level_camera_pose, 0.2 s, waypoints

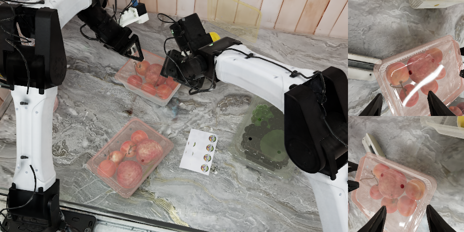R 7 632 543, -32 80 50, 90 43 -12, 59. L -112 631 614, 53 85 -2, 60 -39 -69, 61. Camera 720, 0 84 54, 100 -1 0
R502658386468580550590543488059 L472658403553585498560461431061

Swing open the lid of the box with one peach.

R500657387468580551589543489058 L474658402553585499560461430062
